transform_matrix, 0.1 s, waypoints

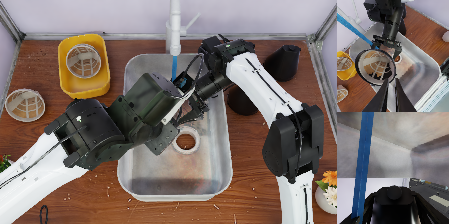R 342 0 193, -39 82 -42, -87 -48 -12, 79. L 257 11 312, 48 -35 -81, -70 -71 -10, 15. Camera 5 9 853, 45 -1 -89, 0 -100 1
right matrix: 0.301 -0.869 -0.392 0.342 -0.321 -0.479 0.817 0.000 -0.898 -0.120 -0.423 0.193; gripper: 0.079
left matrix: 0.532 -0.701 0.475 0.257 -0.614 -0.706 -0.352 0.011 0.582 -0.105 -0.806 0.312; gripper: 0.015

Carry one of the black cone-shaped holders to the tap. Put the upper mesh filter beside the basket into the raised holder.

right matrix: 0.302 -0.870 -0.390 0.342 -0.322 -0.478 0.817 0.000 -0.898 -0.121 -0.424 0.194; gripper: 0.038
left matrix: 0.535 -0.703 0.467 0.239 -0.616 -0.704 -0.354 0.030 0.578 -0.098 -0.810 0.347; gripper: 0.017
